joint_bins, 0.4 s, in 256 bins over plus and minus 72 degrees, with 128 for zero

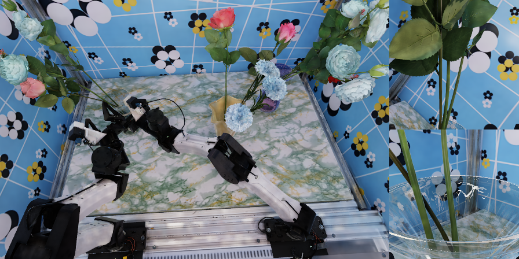R joints 54 156 123 37 0 0, 444 289 163, 59 80 8, 80 -60 0, 92. L joints -14 72 18 75 -38 -26, 340 329 272, 86 43 26, 20 -77 60, 92. Camera -88 29 827, 53 -1 -85, -5 -100 -2

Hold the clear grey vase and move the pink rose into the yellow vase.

128 133 139 122 128 128 255 127 129 129 129 125 129 254
